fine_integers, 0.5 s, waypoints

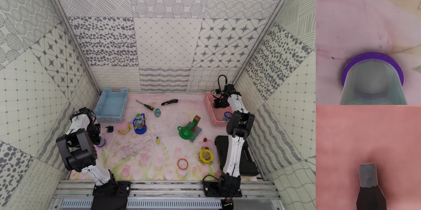R 571 -422 43, 38 1 -92, 9 -100 2, 29. L 271 444 71, 1 1 -100, -96 -26 -1, 77. Camera -112 59 886, 63 0 -77, 1 -100 1
57086,-42183,4304,30716,1416,6091,2947,27083,44356,7062,-24847,18984,-11,7720

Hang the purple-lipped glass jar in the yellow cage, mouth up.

53075,-40206,13304,30466,1441,6645,5487,26883,44355,5862,-24937,19103,133,7826
